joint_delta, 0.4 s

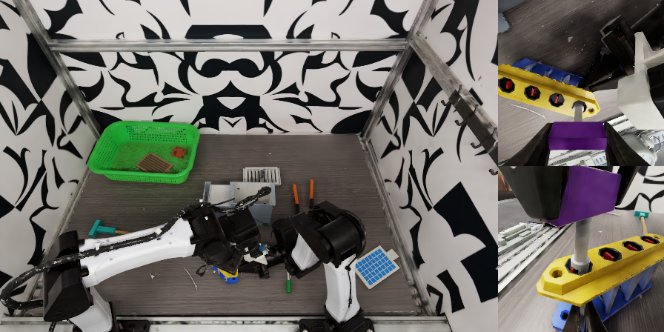R joints 29 116 23 58 -74 -37, 165 -28 37, -27 95 -16, 96 28 3, 4. L joints -65 99 84 -65 -4 -39, 157 -7 129, 12 -10 -99, -42 -90 4, 47. Camera -108 -57 884, 62 -1 -79, -1 -100 1

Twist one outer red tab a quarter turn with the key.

R499496498484507498496 L533491515462471309456
